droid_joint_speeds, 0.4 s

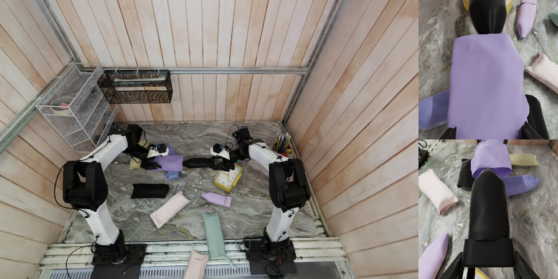R joints 12 105 73 -37 -54 -69, 347 -90 133, 2 84 -54, 100 0 4, 52. L joints -5 108 86 -64 42 86, 354 160 132, -1 -67 -74, -100 4 -2, 57. Camera -122 -52 880, 64 -2 -77, -2 -100 0

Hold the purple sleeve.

[0.00, 0.00, 0.00, 0.00, 0.00, 0.01, 0.89, 0.00, -0.01, -0.01, 0.02, 0.00, -0.02, 0.44]
